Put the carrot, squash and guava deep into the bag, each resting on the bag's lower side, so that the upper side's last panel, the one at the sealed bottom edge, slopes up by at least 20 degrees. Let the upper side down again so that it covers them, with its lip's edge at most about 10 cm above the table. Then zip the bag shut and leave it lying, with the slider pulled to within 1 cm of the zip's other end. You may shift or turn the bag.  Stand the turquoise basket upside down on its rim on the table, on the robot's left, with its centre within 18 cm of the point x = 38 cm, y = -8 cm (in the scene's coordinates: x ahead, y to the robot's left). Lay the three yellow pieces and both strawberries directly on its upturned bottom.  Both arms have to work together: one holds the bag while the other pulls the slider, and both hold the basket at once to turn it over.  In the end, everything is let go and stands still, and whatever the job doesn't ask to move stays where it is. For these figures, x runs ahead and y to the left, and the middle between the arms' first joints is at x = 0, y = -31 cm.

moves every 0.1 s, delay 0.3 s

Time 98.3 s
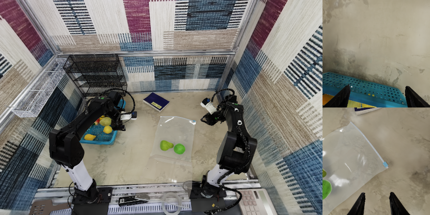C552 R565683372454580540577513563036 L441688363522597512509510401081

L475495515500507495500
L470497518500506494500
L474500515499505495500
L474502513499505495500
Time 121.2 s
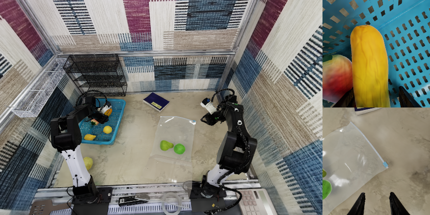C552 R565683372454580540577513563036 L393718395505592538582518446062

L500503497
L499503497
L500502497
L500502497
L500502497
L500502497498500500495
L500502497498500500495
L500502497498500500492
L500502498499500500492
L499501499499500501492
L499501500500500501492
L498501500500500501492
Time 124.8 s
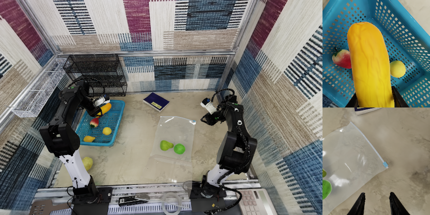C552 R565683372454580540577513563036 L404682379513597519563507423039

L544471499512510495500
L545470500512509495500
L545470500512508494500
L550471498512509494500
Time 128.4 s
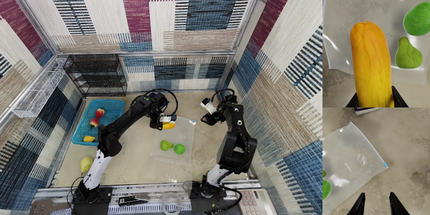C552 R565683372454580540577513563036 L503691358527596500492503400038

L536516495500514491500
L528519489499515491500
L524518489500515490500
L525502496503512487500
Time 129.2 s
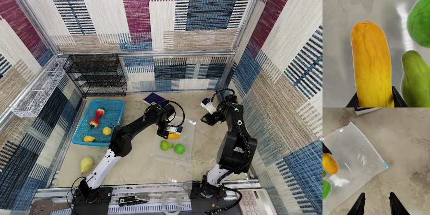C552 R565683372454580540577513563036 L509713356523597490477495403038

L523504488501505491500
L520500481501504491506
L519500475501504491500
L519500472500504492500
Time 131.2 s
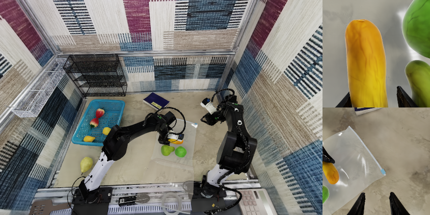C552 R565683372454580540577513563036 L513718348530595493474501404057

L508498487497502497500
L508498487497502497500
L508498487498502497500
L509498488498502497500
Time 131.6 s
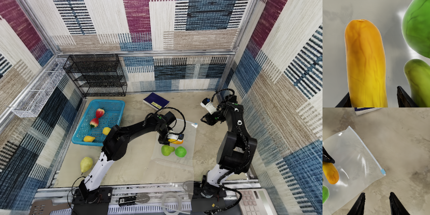C552 R565683372454580540577513563036 L513718348530595493474501404057

L509498488498502497500
L509498487498502497500
L509498488498502497500
L509498488498502497500
L509498487498502497500
L509498488498502497500
L508498487498502497500
L508498487497502497500
L508498487497502497500
L504496494498502497500
L501493500498502497500
L501493500498502497495
L503493498498503497495
L504494497498502497492
L504493497498502497492
L504494496498502497492
L505493496498502497492
L506493496498502496492
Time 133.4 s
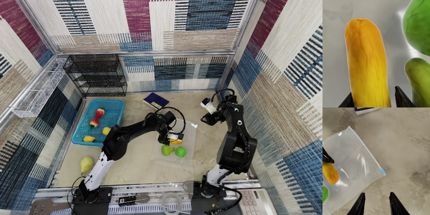C552 R565683372454580540577513563036 L512718348530595493473501404048

L506493498499502496492
L507493499500501496492
L507493501501501496492
L506493502501500497495
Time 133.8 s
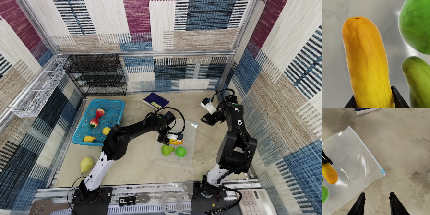C552 R565683372454580540577513563036 L512718347529595490472499404039

L506494502502500497495
L506492498502500497506
L507490494502500498500
L506491491
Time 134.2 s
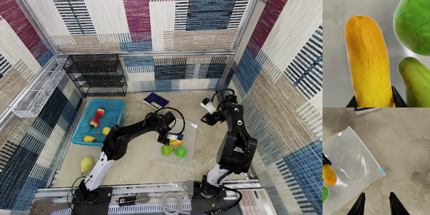C552 R565683372454580540577513563036 L512718346530595488472497404038

L506491488
L506491486
L504491489
L503491489
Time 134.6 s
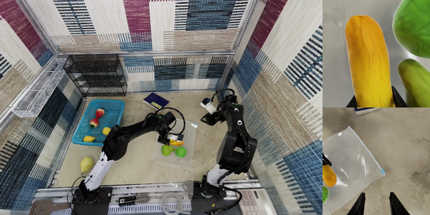C552 R565683372454580540577513563036 L513719345530595488471498404038

L502490489
L502491487
L503491486
L502491489
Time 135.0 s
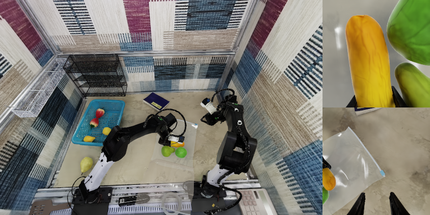C552 R565683372454580540577513563036 L514719343531594489471498404038

L501491493
L500490496502498499519
L499490496502498500519
L499490496502498500513
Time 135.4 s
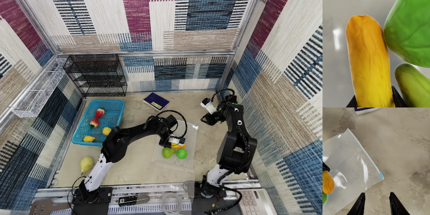C552 R565683372454580540577513563036 L515719341531594488470498405038

L499491498
L499491499
L500491501
L501492503
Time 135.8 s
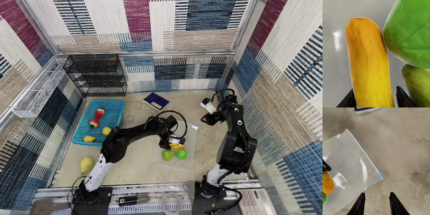C552 R565683372454580540577513563036 L515719339531594488471497404056

L501495503
L501498502
hold
hold
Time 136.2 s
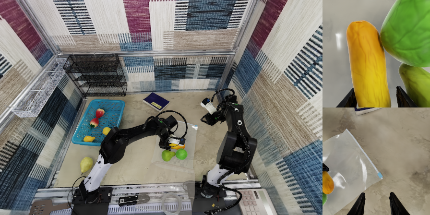C552 R565683372454580540577513563036 L515716339531595490472499404056

hold
L497477499
L494453496
L491435495504504495500
L492425495508507490500
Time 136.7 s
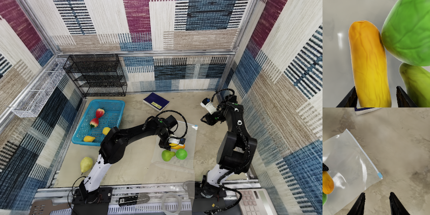C552 R565683372454580540577513563036 L514716339531595490472499404056

L486430490512511487500
L481444486513514487500
L474463480514516487500
L474470479515517485500
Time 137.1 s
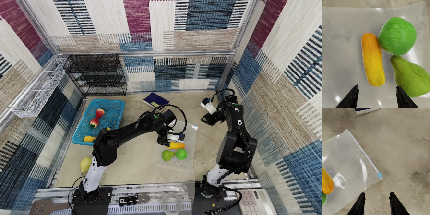C552 R565683372454580540577513563036 L513697338537593495470507405056

L474478478516516484508
L478479479516516482508
L487485485514514484505
L487488485513514484505
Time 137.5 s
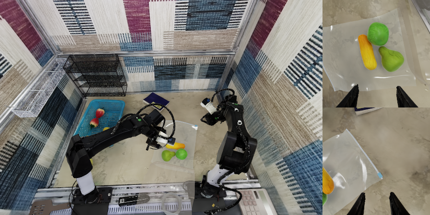C552 R565683372454580540577513563036 L500683328548588503459525412059

L485490485514514484505
L485493485512512486500
L484488484513513485500
L484486483514513484500
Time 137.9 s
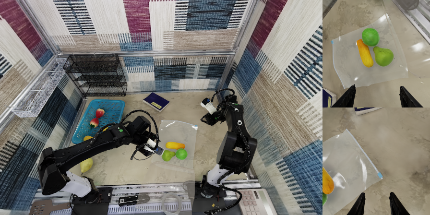C552 R565683372454580540577513563036 L492679320559580508454542422067

L485490484512512486500
L483491481512513486508
L484492479513514485508
L485496480511513487505
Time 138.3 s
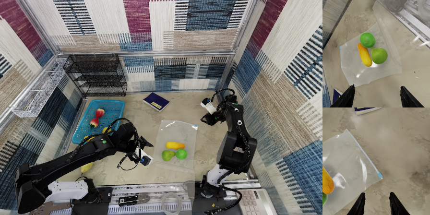C552 R565683372454580540577513563036 L484677314568572511453555431067

L486498476512514486500
L487501473513514485500
L489505475511513488500
L491507473512513487500
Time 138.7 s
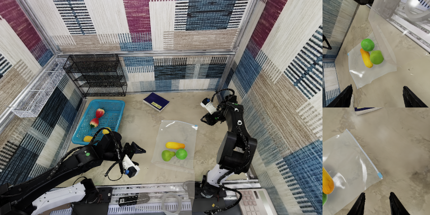C552 R565683372454580540577513563036 L475675306579561512454570445074

L495508474512513487500
L495513474511512488500
L497511477509511491500
L501504481508509492500
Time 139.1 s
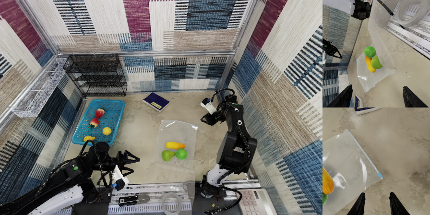C552 R565683372454580540577513563036 L470678298586550511458580457074

L502506484505507494500
L502506487504505495500
L502505493503503496500
L502504496502501497500
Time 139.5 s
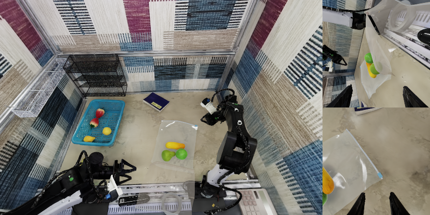C552 R565683372454580540577513563036 L467682290590542507462587468074

L502503497
L502503496501500498500
L501503497501500498500
L501504498
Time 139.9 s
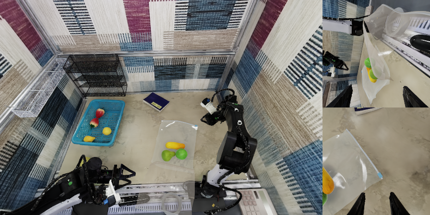C552 R565683372454580540577513563036 L467685286592539504464589473074

L501503500
L502503501
L502503503
L502503502
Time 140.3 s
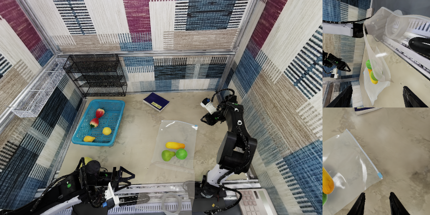C552 R565683372454580540577513563036 L467685284593536504466591476074

L502503502
L502503502
L502502502
L502500502
L502498501
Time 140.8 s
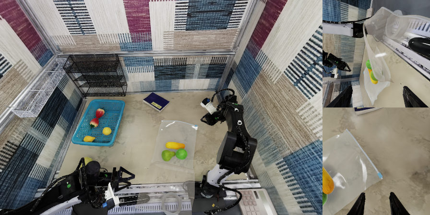C552 R565683372454580540577513563036 L467686284593536504466591475074

L501497501
L501497501
hold
hold
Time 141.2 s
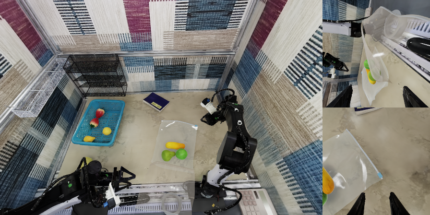C552 R565683372454580540577513563036 L467686284593537504465590474074

hold
hold
hold
L515503499
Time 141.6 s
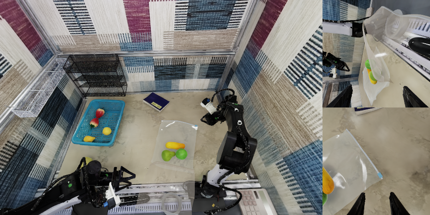C552 R565683372454580540577513563036 L467686285593537504465590474074

L529505499
L527505501
L532501507502496497500
L537493511504495493500
L532491508503496493500
L535494508503496493500
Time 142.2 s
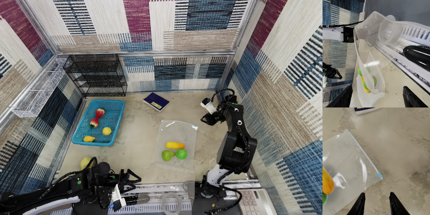C552 R565683372454580540577513563036 L473691282590543499459587473074

L539487508503496491500
L534484506503497490500
L524475509495494491500
L516456511488491488500
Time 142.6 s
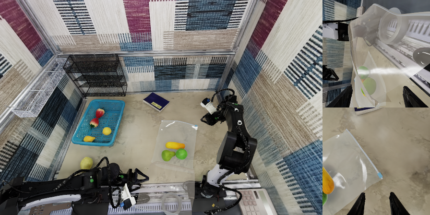C552 R565683372454580540577513563036 L482695284590545501457586473074

L513450512481489490500
L508456510477489493500
L503467509473490498500
L501475507471491500500
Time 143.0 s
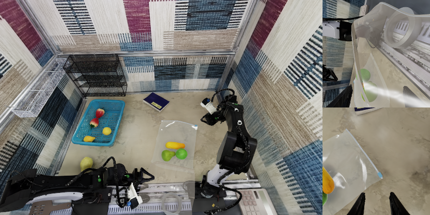C552 R565683372454580540577513563036 L490690285592540503464586464074

L501476509470492501495
L502476509470492500495
L503478512471493500494
L504481512470493500500
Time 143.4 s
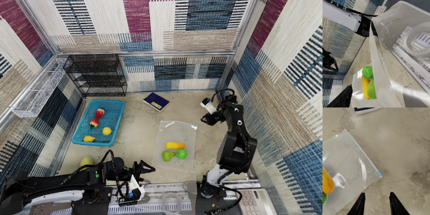C552 R565683372454580540577513563036 L491682289592538504472575440073

L504484514470493500500
L504484515471493499500
L505485516471493498495
L506485517471493498495
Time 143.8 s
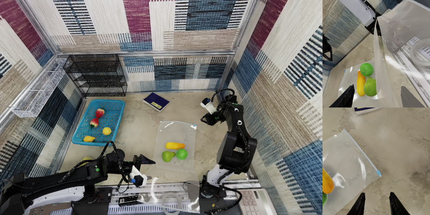C552 R565683372454580540577513563036 L492678294592538503479558421068

L506486517472494498494
L507484518472494497500
L507483518472494497500
L507483518473493497500
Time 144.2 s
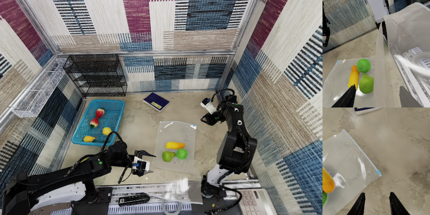C552 R565683372454580540577513563036 L493676301592539502488533406064

L508483524474492497500
L508484530475491498500
L509486535475491499500
L509486537475490499500
